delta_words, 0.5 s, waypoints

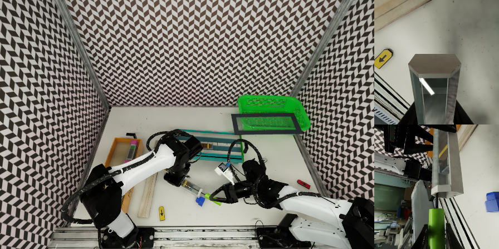R 105 742 247, -93 33 -15, 24 86 44, 18. L -35 754 323, -3 100 3, 49 -1 87, 37. Camera 883, 0 77 63, 100 -1 0

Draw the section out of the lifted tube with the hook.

R right 4 down 11 near 3 tipnear 1 tipright 1 close 16 L left 1 tipaway 0 close 12
